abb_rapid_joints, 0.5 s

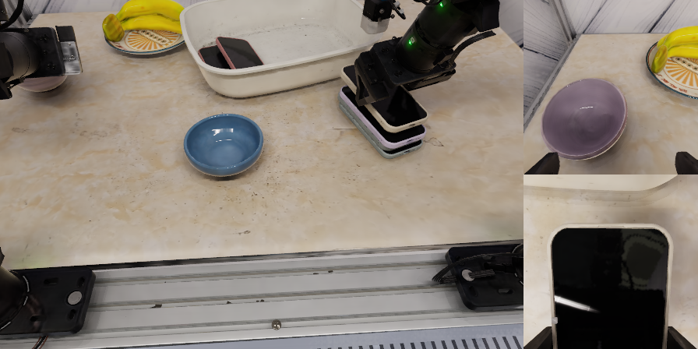R joints 21 84 45 -28 0 1, 293 -195 68, 37 13 -92, 34 -94 0, 76. L joints 3 85 25 33 -9 0, 383 352 110, 88 20 -44, 18 -98 -8, 87. Camera -155 14 410, 65 -2 -76, -5 -100 -2
T_ROB_R: MoveAbsJ [20.9,83.9,44.6,-28.4,-0.3,1.2], vmax, fine, tool0;
T_ROB_R: g_MoveTo 75.6;
T_ROB_L: MoveAbsJ [3.5,84.6,24.7,32.8,-8.9,0.3], vmax, fine, tool0;
T_ROB_L: g_MoveTo 87.2;

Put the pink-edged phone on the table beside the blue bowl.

T_ROB_R: MoveAbsJ [21.1,85.4,43.1,-27.7,0.1,1.2], vmax, fine, tool0;
T_ROB_R: g_MoveTo 87.2;
